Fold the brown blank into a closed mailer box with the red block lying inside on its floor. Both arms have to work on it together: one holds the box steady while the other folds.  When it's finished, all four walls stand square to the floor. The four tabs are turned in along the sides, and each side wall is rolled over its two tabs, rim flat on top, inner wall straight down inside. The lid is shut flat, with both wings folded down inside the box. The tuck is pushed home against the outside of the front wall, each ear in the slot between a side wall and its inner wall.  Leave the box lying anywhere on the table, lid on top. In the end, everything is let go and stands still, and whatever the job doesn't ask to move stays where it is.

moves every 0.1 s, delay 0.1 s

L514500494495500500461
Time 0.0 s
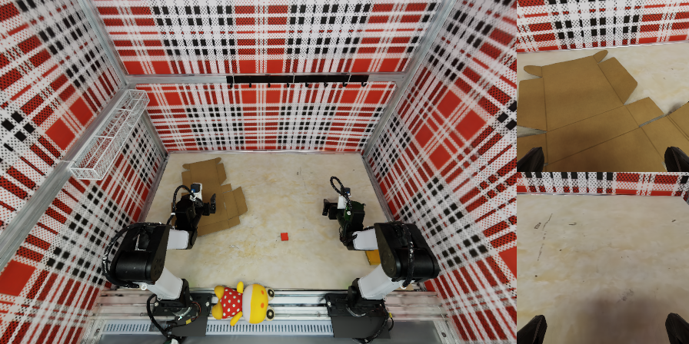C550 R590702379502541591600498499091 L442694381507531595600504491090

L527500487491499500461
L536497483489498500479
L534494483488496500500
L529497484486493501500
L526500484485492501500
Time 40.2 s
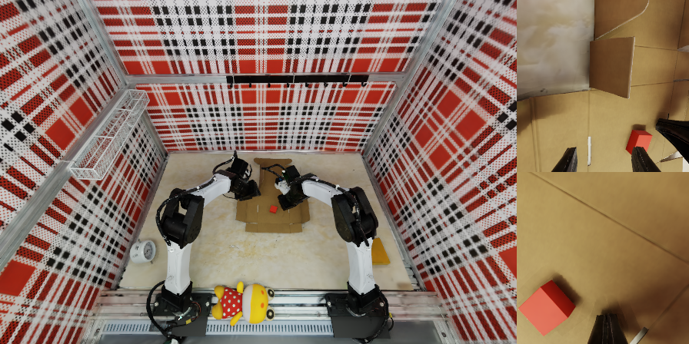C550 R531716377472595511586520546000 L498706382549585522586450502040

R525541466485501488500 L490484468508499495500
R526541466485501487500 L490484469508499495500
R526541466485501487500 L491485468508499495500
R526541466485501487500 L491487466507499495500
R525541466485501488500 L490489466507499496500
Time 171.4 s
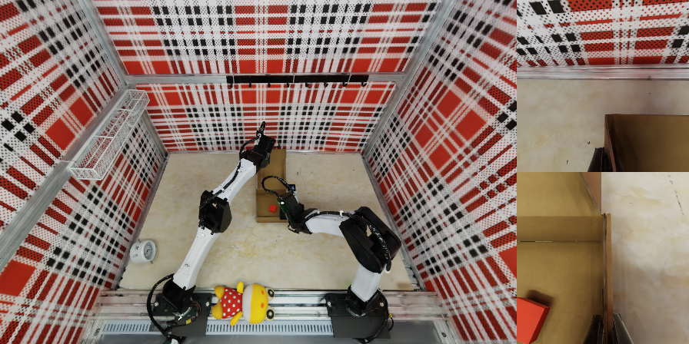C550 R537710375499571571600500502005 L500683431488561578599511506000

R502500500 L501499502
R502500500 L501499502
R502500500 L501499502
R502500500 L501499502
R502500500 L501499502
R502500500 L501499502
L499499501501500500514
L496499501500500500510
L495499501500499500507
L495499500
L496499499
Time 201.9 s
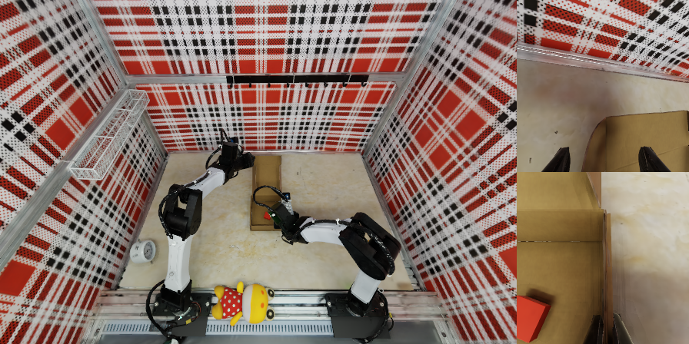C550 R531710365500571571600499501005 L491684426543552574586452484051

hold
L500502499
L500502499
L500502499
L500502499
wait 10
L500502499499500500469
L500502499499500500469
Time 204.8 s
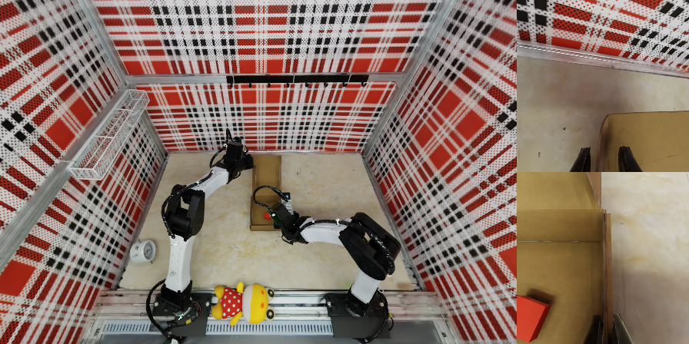C550 R531710365500571571600500501005 L493685425531558576593465489020

L497496501501490526500
L494499501501490526500
L494500499500490526500
L493500499500491523500
L493498500500492521500
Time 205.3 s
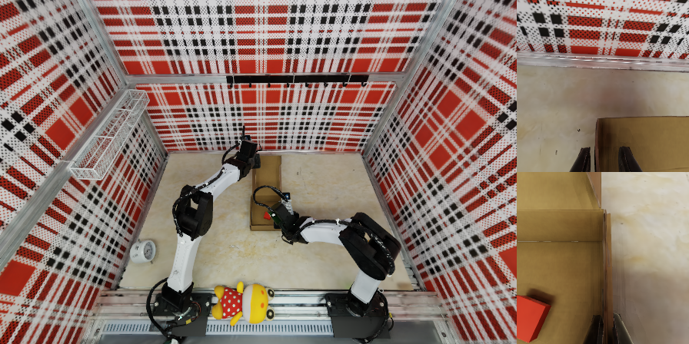C550 R531710365500571571600500501005 L495685426509562578599490497020

L492497499500494515500
L492496499501495511500
L492496499501497507500
L495494500501498506500
L497494500501498505500
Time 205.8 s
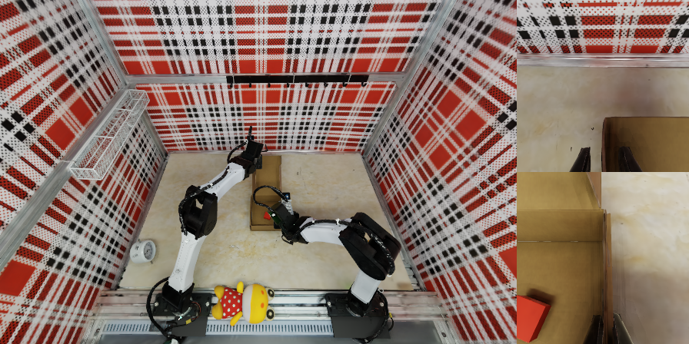C550 R531710365500571571600500501005 L494686426499563577600500501020

L497494500501498504500
L499495500502499503500
L500497500
hold
hold
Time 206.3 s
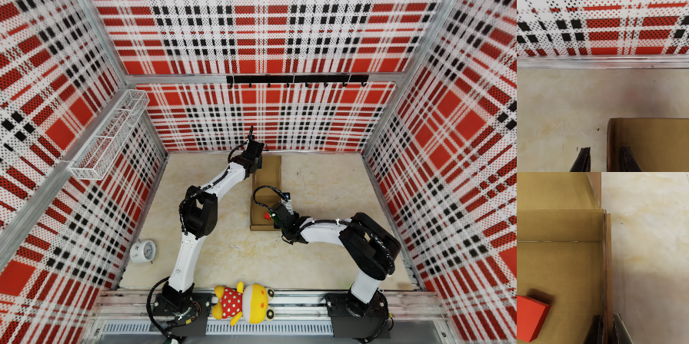C550 R531710365500571571600500501005 L493684426496563578600504502020

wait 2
L502499500
L503499500
L504499500
L505499500
L504499501
L502499501
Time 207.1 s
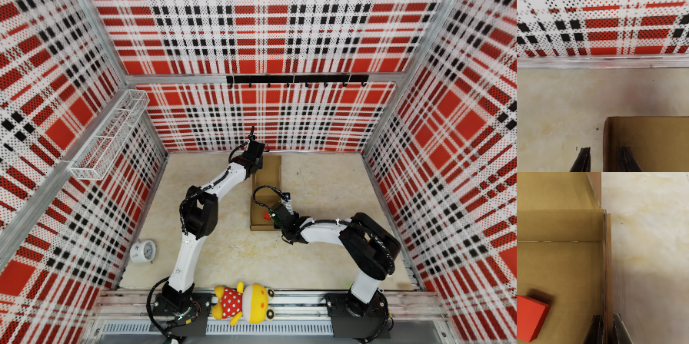C550 R531710365500571571600500501005 L494684425496562578600505501020

L501499502
hold
hold
hold
hold
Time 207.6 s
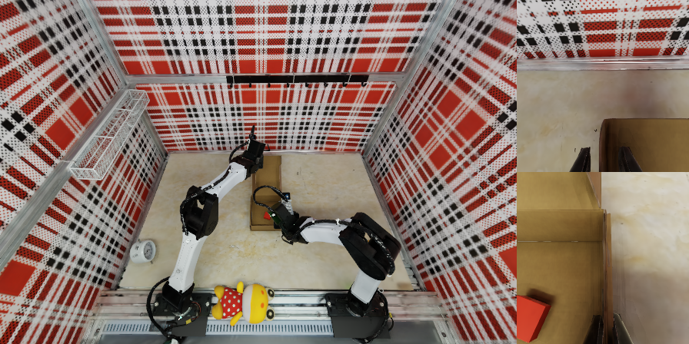C550 R531710365500571571600500501005 L494684426496562578600504501020

hold
hold
hold
hold
L500501500499500500487
L500500500500500500487
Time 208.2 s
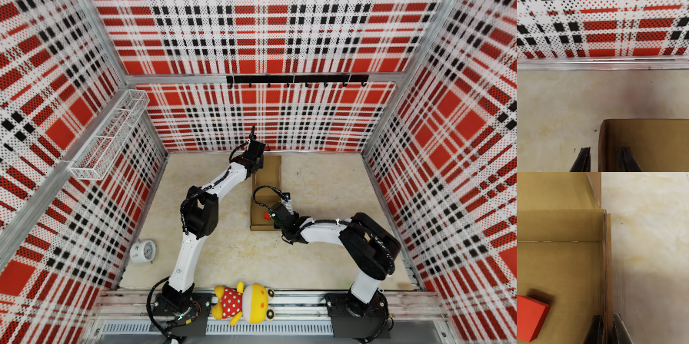C550 R531710365500571571600500501005 L494684426496562578600504501013

L500500500500500500494
L499501499
hold
hold
hold
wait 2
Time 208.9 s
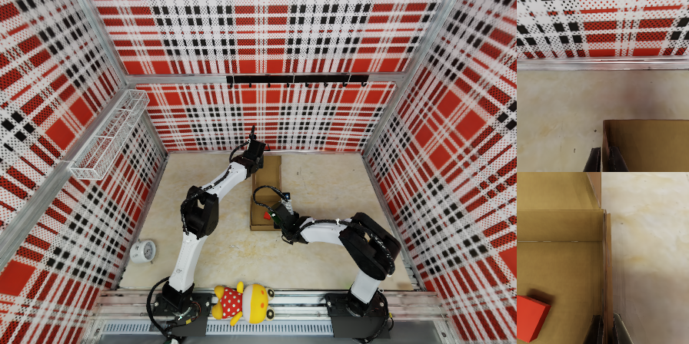C550 R531710365500571571600500501005 L494684426496562578600505501005

hold
L500497500
L501496501
L501495501
L500496501
L500496501
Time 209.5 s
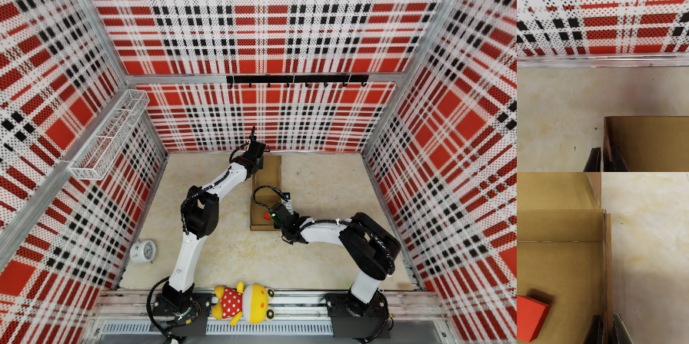C550 R531710365500571571600500501005 L494685425496563578600505501005

L500496500
L501497500
L500497500
L500497500
L500497500
L500497500
L500497500
L500497500
L500497500
L500497500
L500498500
L500498500
L500498500
L500498500
L500498500
L500498500
L500498500
L501498500
L500498500
L500498500
L500498500
L500498500
hold
hold
hold
L500498500
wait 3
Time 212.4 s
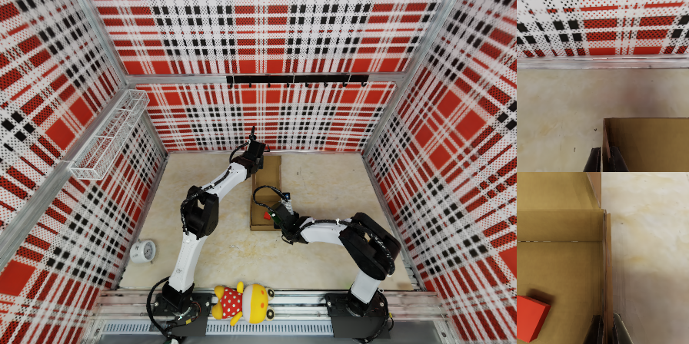C550 R531710365500571571600500501005 L494684426496562578600504501005

hold
hold
L500500500500500500506
L501500500500500500506
hold
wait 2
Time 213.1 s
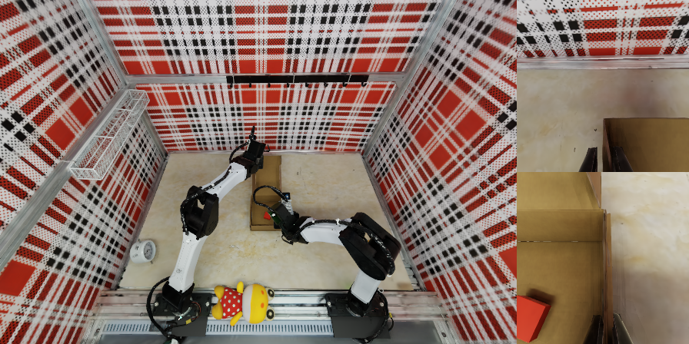C550 R531710365500571571600500501005 L494684426496562578600504501010

hold
hold
hold
hold
hold
hold
L499502499
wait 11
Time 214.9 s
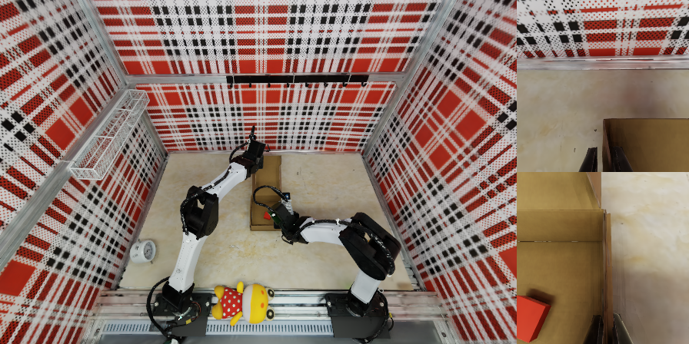C550 R531710365500571571600500501005 L494684425496562578600505501010

hold
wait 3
L500499501500500500496
hold
hold
hold
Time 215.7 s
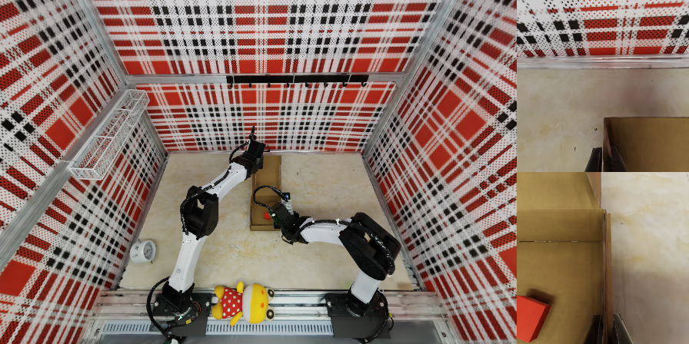C550 R531710365500571571600500501005 L494684425496562578600505501003

hold
hold
hold
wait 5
L501502500
L501503500
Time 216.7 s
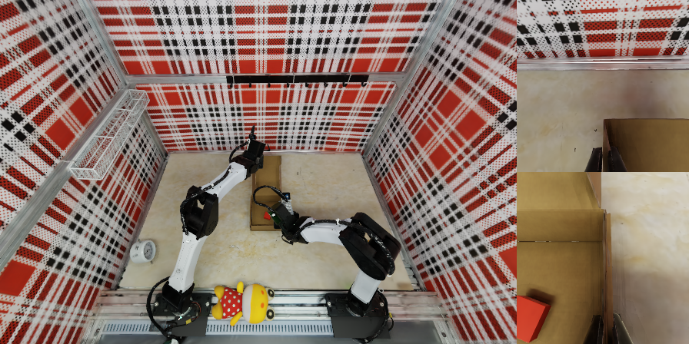C550 R531710365500571571600500501005 L494683426496562578600504501003

L500503500500500498500
L499503500500501497500
L499503500499502495500
L500503499499503494500
L499501500500502494500
L499500500500501495500
L500499500501501496500
L500498500501501497500
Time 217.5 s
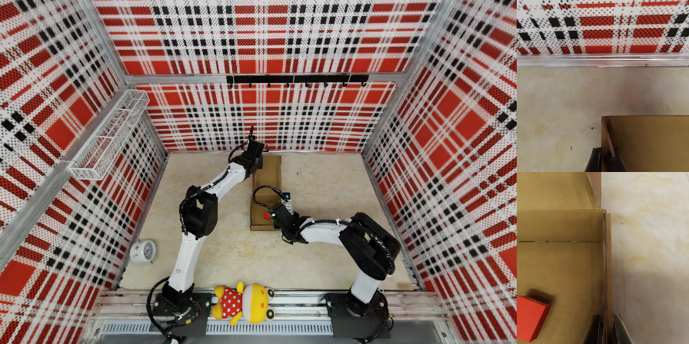C550 R531710365500571571600500501005 L494685425499563577600501500003

L500497500501501497500
L500497500
L500498500
L500498500
L500498500
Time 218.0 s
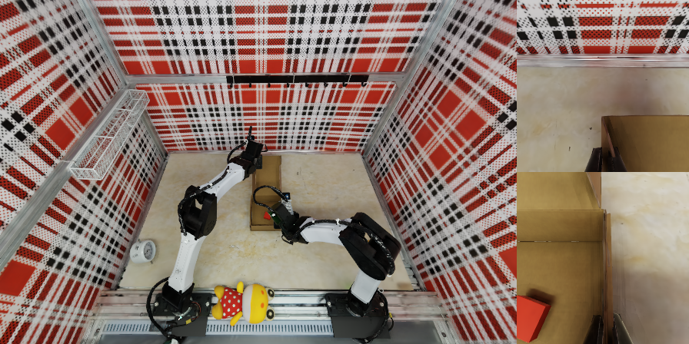C550 R531710365500571571600500501005 L494685425501563578600499499003

L500498500
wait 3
L500497499
L500496497
L500495495
L500496494
L501498493
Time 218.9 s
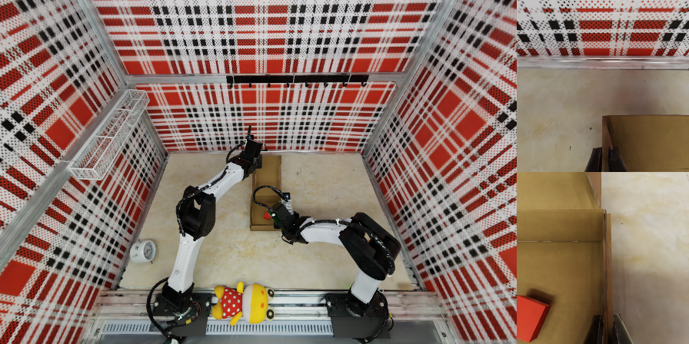C550 R531710365500571571600500501005 L494682424502562578600498499003

L501500493
L501501493
L501501493
L501500493
L502500492
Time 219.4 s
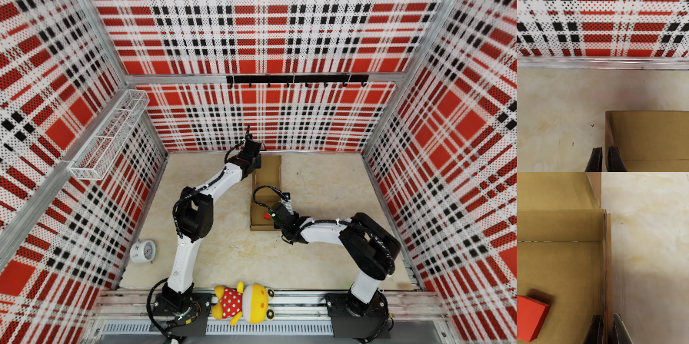C550 R531710365500571571600500501005 L493681423502562578600497500003

L502500492
L503500492
L503501491
L503501491
L502503492
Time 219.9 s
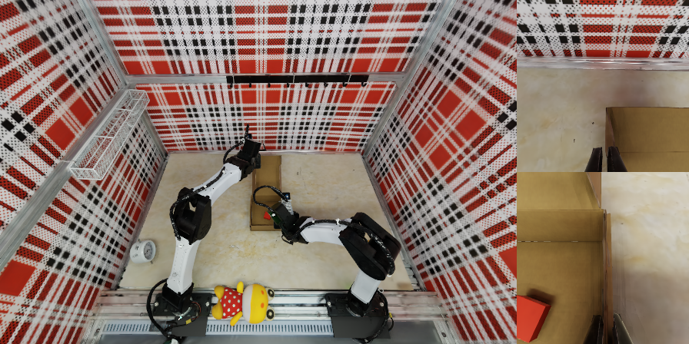C550 R531710365500571571600500501005 L493678420503562579600497499003

L502504495
L502506496
L502507496
L502507496
L502507497498499502500
L501507497
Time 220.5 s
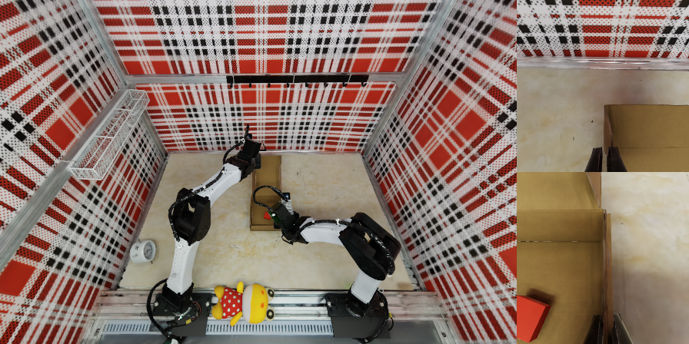C550 R531710365500571571600500501005 L494677420503561579600496499003

L500507498
L498507499
L498506500
L499506500
L500505500
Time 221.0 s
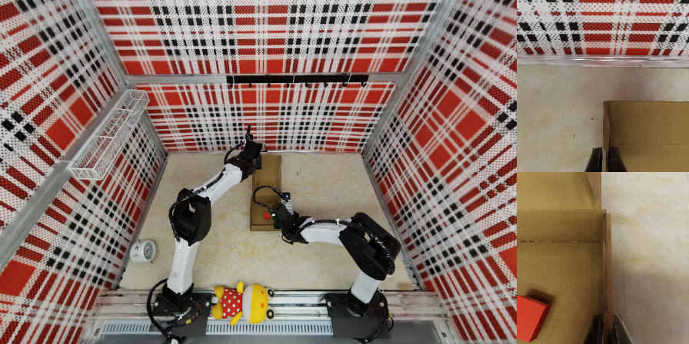C550 R531710365500571571600500501005 L494678419501562578600498500003

L500504501
L500504501
L500504501
L500503501
L500503501
L500503501
L500503501
L501503501
L500503501
L501503501
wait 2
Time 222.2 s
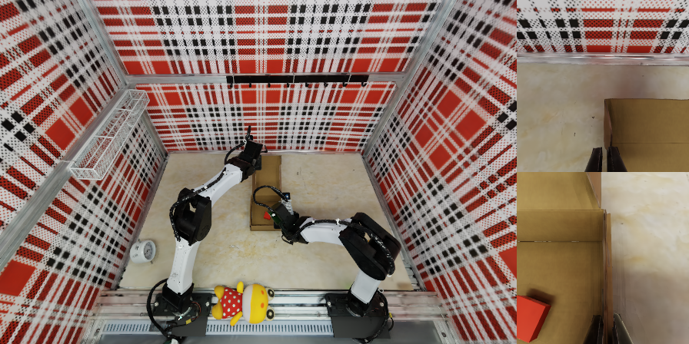C550 R531710365500571571600500501005 L494679419501563578600498500003

hold
L500498501
L500498500
L500498500501501500527
L501498500501501500527
L501498500501501500515
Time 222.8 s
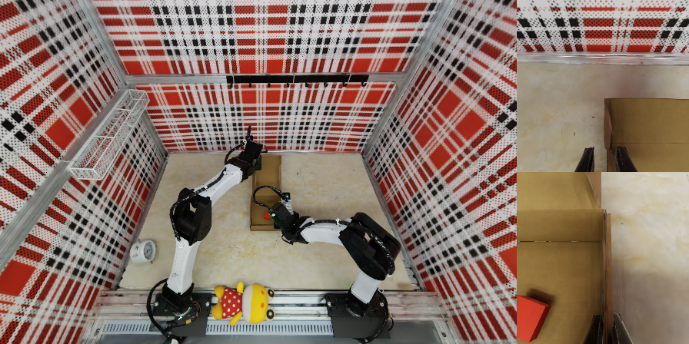C550 R531710365500571571600500501005 L494680419501563578600498500029

hold
hold
hold
L498499500500500502500
L496500500499499505500
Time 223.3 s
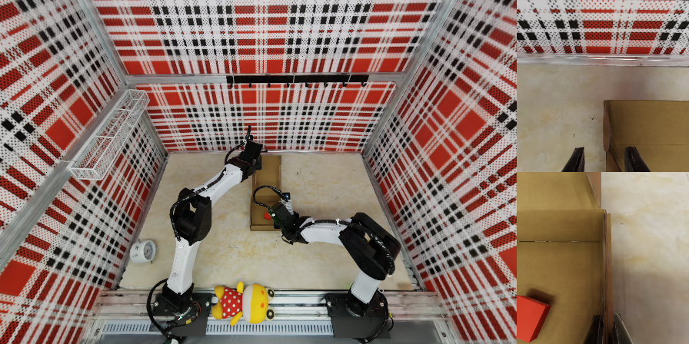C550 R531710365500571571600500501005 L494679419501562578600498500029

L496502502499499504500
L495504505499498504500
L496505507499499503500
L497508508499499503500
L497508507499499503500
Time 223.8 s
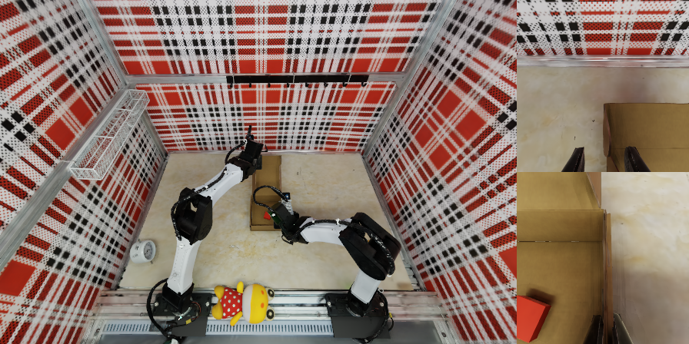C550 R531710365500571571600500501005 L494680421500562578600500500029

L496507508
L496505509
L495504510
L495502509
L494501507
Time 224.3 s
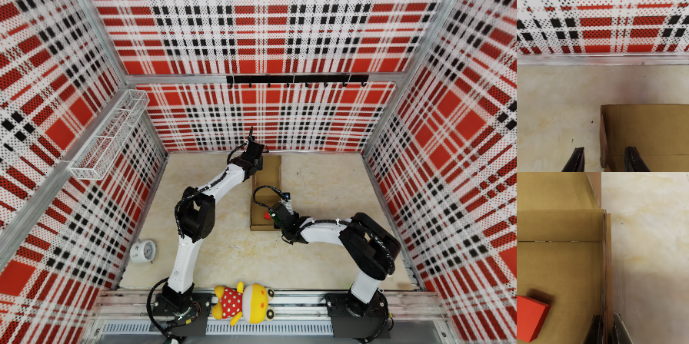C550 R531710365500571571600500501005 L495683422500563578600501499029

L494499506
L494499505
L494499505
L494500505
L494500504
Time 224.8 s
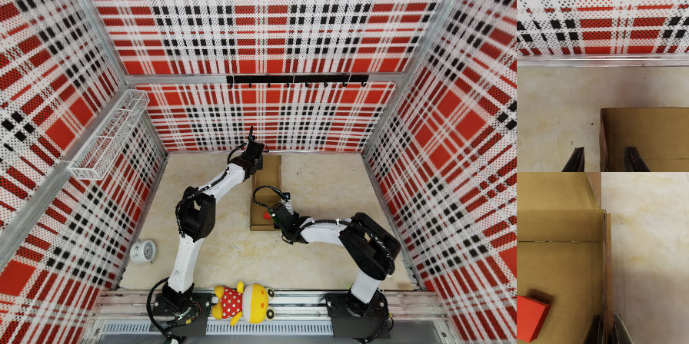C550 R531710365500571571600500501005 L494682424500562578600501500029

L495501501
L497502499
L499502498
L499502499
hold
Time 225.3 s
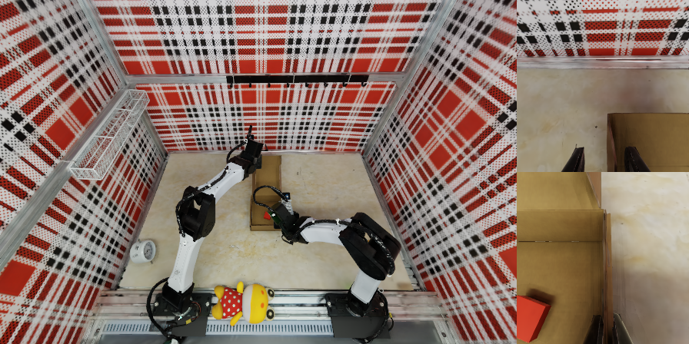C550 R531710365500571571600500501005 L493682424498562578600502501029

hold
hold
L501497495500500500520
L501493490500500500520
L501490485500500500511
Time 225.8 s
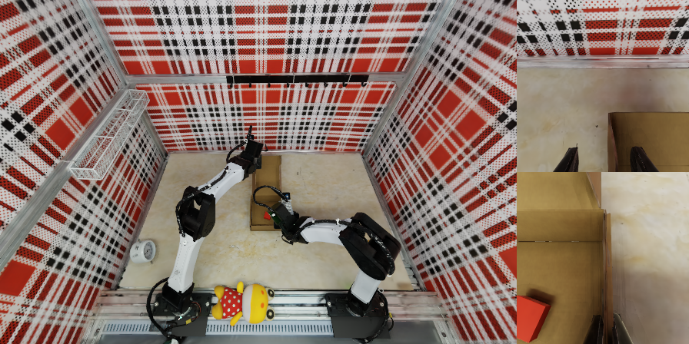C550 R531710365500571571600500501005 L493683423497563578600503501048

L501486481
L501474474
L503463468
L507468463500499499500
L511477462497498501500
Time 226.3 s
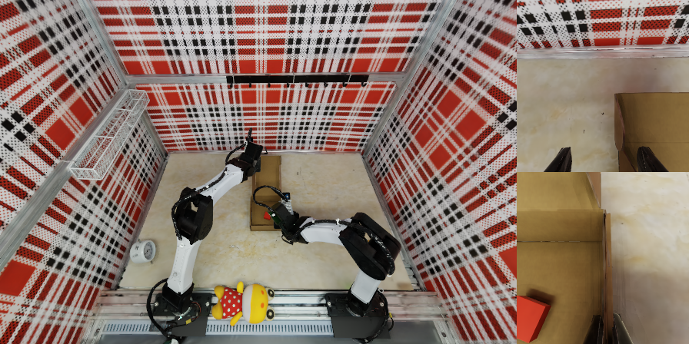C550 R531710365500571571600500501005 L492680417496564576600505501048

L511490462494496503500
L509500461492495505500
L505500467493494505500
L501498475494493506500
L499497481495493506500
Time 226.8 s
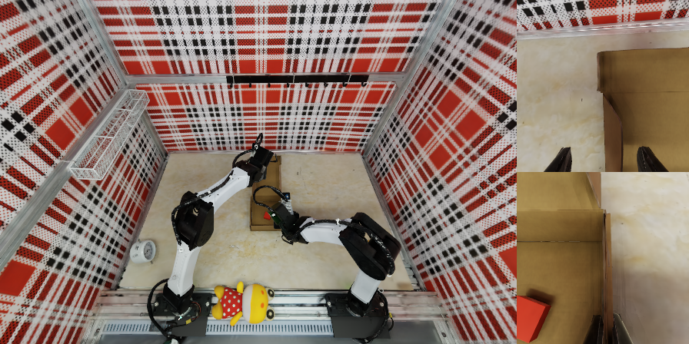C550 R531710365500571571600500501005 L496681405489571570599513503048

L498503484495492507500
L496517488495494507500
L495526493495495507500
L494527498496496505500
L494524500498497504500
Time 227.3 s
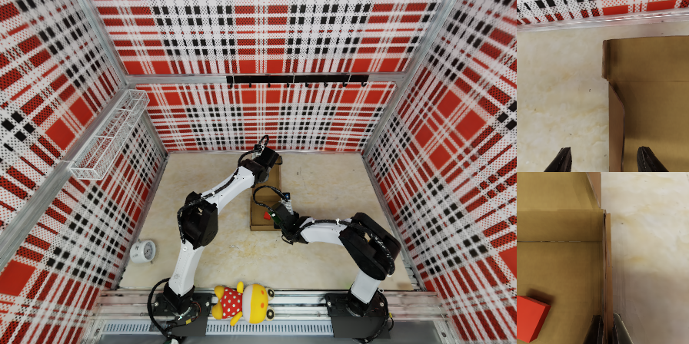C550 R531710365500571571600500501005 L496684404480572567598520507048

L496518500499497503500
L494512499500498502500
L492508499
L491507498
L490503498
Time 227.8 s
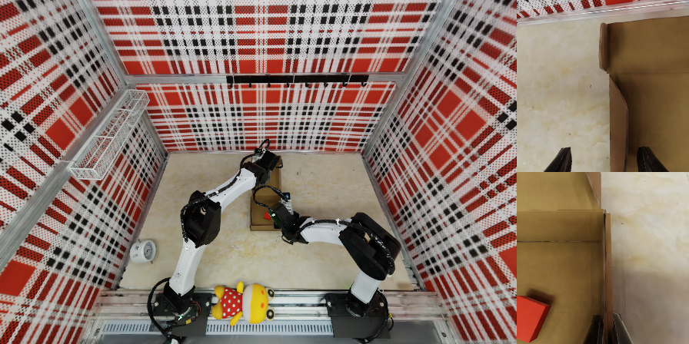C550 R531710365500571571600500501005 L495689404478572565597522508048

L491499499
L492497498
L493495498
L493493498
L493491498
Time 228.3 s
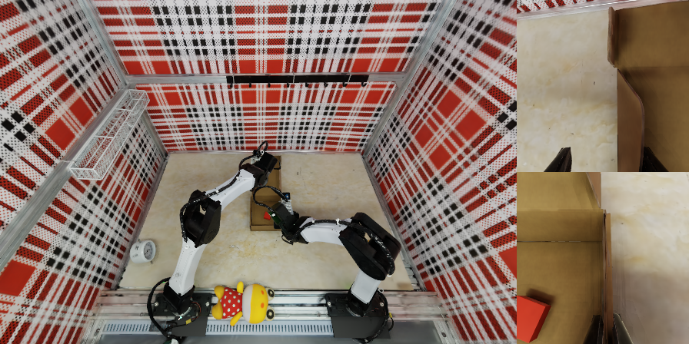C550 R531710365500571571600500501005 L493691404477573565597523508048

L492490498
L492489497
L492487497
L494485497502499498500
L496484497503499498500
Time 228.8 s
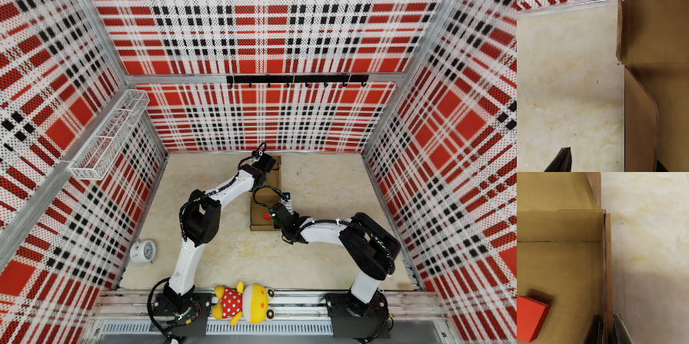C550 R531710365500571571600500501005 L491693404476573564597525508048

L497483497503499497500
L497483497503499497500
L497483497503499498500
L498485498503500498500
L498491498
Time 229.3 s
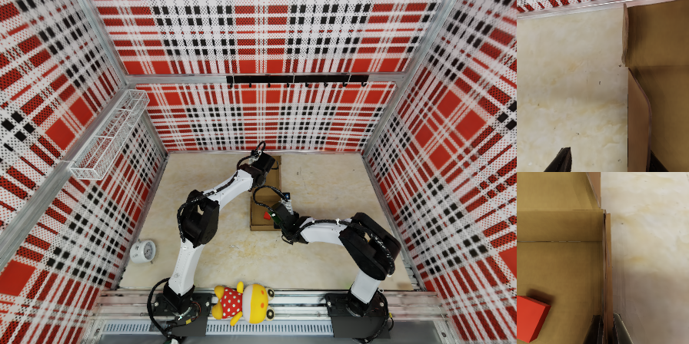C550 R531710365500571571600500501005 L491688403477572566597523509049

L498498499
L499503500
L500504500
L500504500
L500504500
L500504500
L500503500
L500503500
L500502500
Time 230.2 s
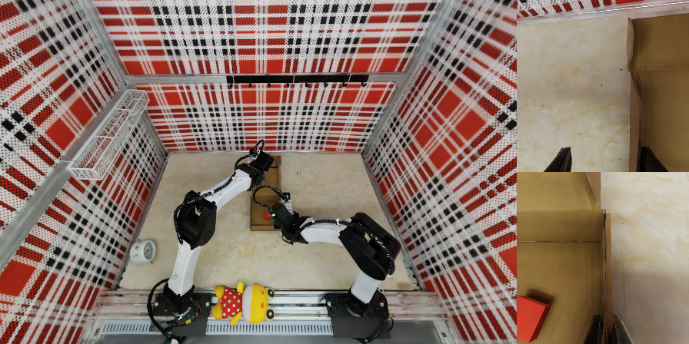C550 R531710365499571571600500501005 L490688403477571566597522509049

L500502500
L500502500
L500502500
L500502500
L500502500
L500502500
L500502500
L500502500
L500502500
L502501499
L504499499
L506498498
L507497497
L508490496
L508484495
L508480494
L509479493
L506483500501501497500
